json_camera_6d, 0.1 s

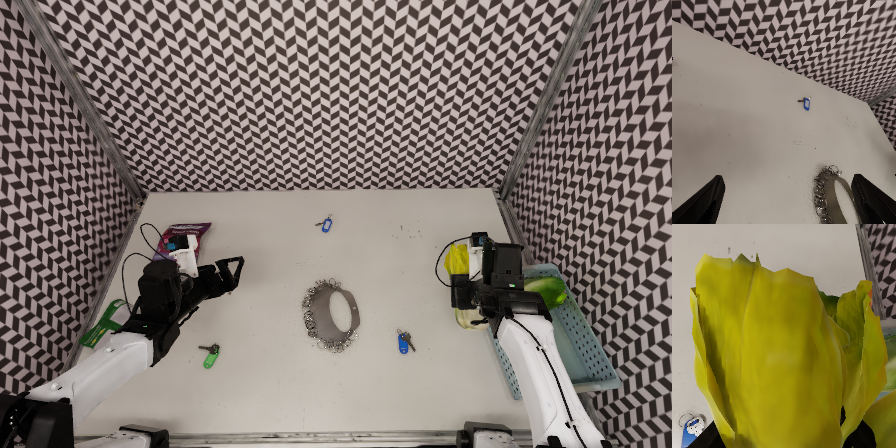R 293 133 824, 9 1 100, 99 -5 -9, 66. L -252 94 866, 39 -42 82, 82 -25 -51, 93. Camera 883, -1 -64 -77
{"right": {"position": [0.293, 0.133, 0.824], "rotation": [-0.053, -0.998, 0.019, 0.994, -0.054, -0.093], "gripper": 0.066}, "left": {"position": [-0.252, 0.094, 0.866], "rotation": [-0.421, -0.873, -0.247, 0.820, -0.250, -0.515], "gripper": 0.093}}

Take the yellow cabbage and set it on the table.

{"right": {"position": [0.259, 0.111, 0.828], "rotation": [0.046, -0.998, -0.052, 0.999, 0.045, 0.017], "gripper": 0.053}, "left": {"position": [-0.236, 0.090, 0.855], "rotation": [-0.450, -0.879, -0.160, 0.766, -0.288, -0.575], "gripper": 0.093}}
